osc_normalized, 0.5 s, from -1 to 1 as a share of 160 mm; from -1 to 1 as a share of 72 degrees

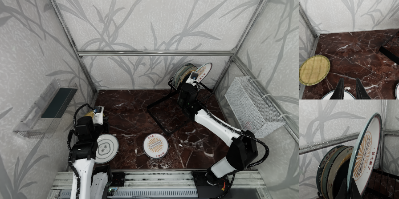R 459 -185 384, 93 -37 1, -37 -92 -16, 5. L 265 308 270, 89 -9 -46, -10 -100 0, 18. Camera -115 58 897, 64 0 -77, -1 -100 0

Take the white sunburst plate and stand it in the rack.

[0.035, 0.024, -0.311, -0.041, 0.013, -0.008, 1.00, 0.000, 0.000, 0.000, 0.000, 0.000, 0.000, 0.61]
